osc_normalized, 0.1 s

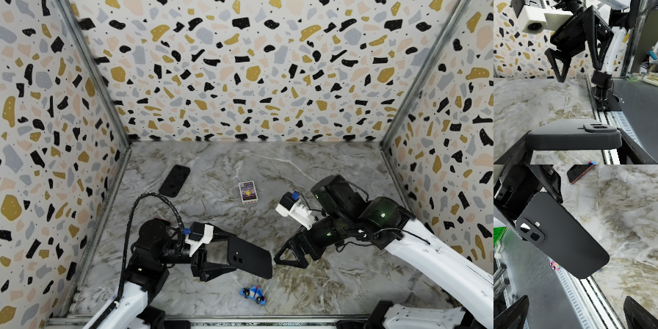R 135 -45 261, -4 68 -73, 69 -51 -51, 92. L 138 90 243, 0 -100 -2, -100 0 4, 74. Camera -138 62 889, 65 -1 -76, 0 -100 1

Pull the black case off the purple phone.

[0.004, 0.013, -0.002, 0.004, -0.079, 0.082, -1.00, 0.000, 0.000, 0.000, 0.000, 0.000, 0.000, -0.40]
